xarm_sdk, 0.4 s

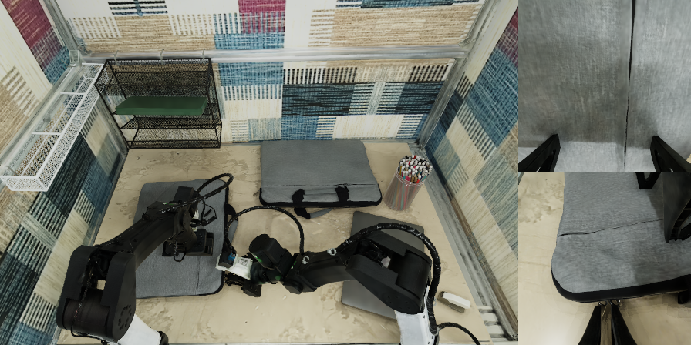R 206 136 26, 10 80 -60, 99 -13 0, 10. L 282 245 47, 13 -2 -99, -2 -100 2, 88. Camera -124 40 876, 64 1 -77, -1 -100 -3
right.set_servo_cartesian([206.4, 136.4, 25.5, -179.7, -53.5, 82.3])
right.set_gripper_position(92)
left.set_servo_cartesian([281.7, 245.5, 47.0, 178.8, -7.3, -0.8])
left.set_gripper_position(812)

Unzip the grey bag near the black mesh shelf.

right.set_servo_cartesian([266.4, 130.2, 26.6, -178.6, -53.4, 85.5])
right.set_gripper_position(0)
left.set_servo_cartesian([273.7, 249.9, 37.0, 180.0, -4.8, -1.1])
left.set_gripper_position(817)
